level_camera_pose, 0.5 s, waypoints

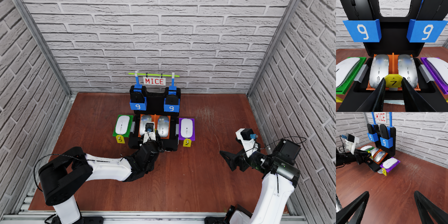R 252 639 354, -56 41 72, 79 1 61, 92. L -60 733 475, 5 24 97, 100 -1 -5, 35. Camera 881, 1 77 63, 100 -2 0
R563660338444541572579501561092 L485683369505524597600499495035

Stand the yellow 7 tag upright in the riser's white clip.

L485685369505525597600500495032
